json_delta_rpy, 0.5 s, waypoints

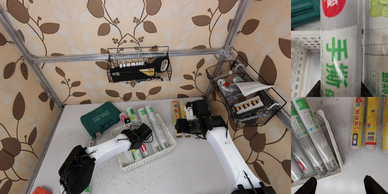R 348 -261 215, 49 21 -85, -1 -97 -25, 74. L 399 23 80, 64 23 -74, 32 -95 -2, 48. Camera -55 -57 869, 70 -3 -72, -7 -100 -2

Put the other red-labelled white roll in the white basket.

{"right": {"position": {"x": -0.3, "y": 0.0, "z": 0.1}, "rotation": {"roll": 0.0, "pitch": 0.0, "yaw": -0.1}, "grip": 0.81}, "left": {"position": {"x": 10.8, "y": -1.4, "z": 6.0}, "rotation": {"roll": 0.6, "pitch": -3.2, "yaw": 1.3}, "grip": 0.38}}
